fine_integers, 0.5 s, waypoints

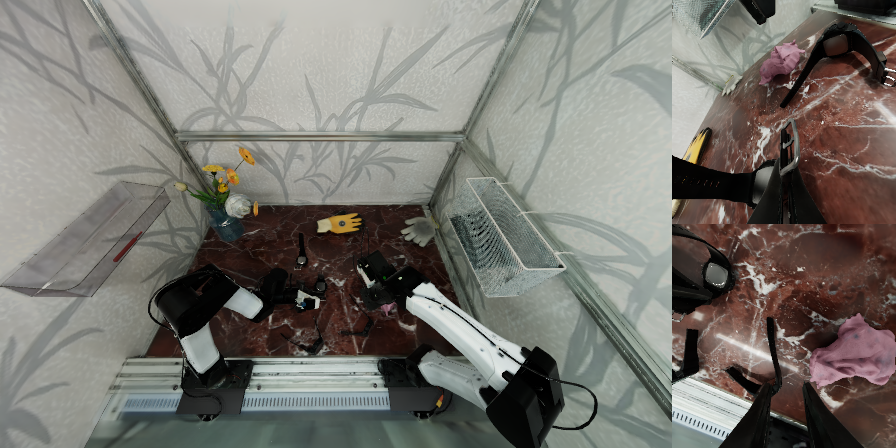R 198 -174 127, 24 14 -96, 43 -90 -2, 31. L 236 2 40, 16 -91 -39, -83 9 -56, 3. Camera -53 -58 800, 64 0 -77, 0 -100 0
19778,-17357,12683,-29588,-6574,-4161,3125,23630,201,3965,12142,-19869,14349,314

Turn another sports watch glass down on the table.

19777,-17359,12685,-29581,-6592,-4148,3162,23673,193,4000,12127,-19868,14378,3670
